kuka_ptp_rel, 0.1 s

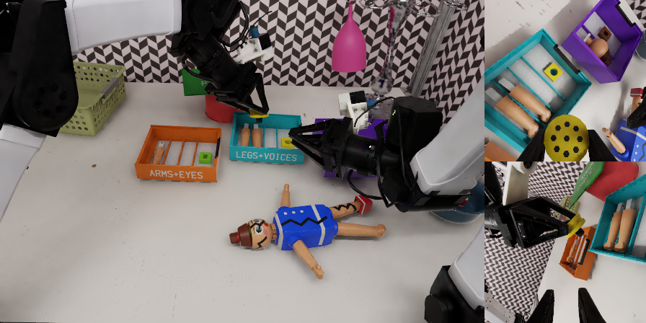R joints 3 95 20 65 -54 55, 329 -152 121, 54 83 -12, 31 -33 -89, 24. L joints -35 135 128 -53 28 3, 421 -84 125, 7 -63 -77, -73 -56 40, 37. Camera -157 -24 480, 76 -5 -65, -4 -100 3

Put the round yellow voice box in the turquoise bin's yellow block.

R: PTP_REL {A1 0.07, A2 -0.23, A3 -0.04, A4 -0.43, A5 0.19, A6 -0.34}
R: GRIP(24.7)
L: PTP_REL {A1 -1.27, A2 2.75, A3 2.99, A4 0.81, A5 -1.80, A6 3.21}
L: GRIP(0.0)
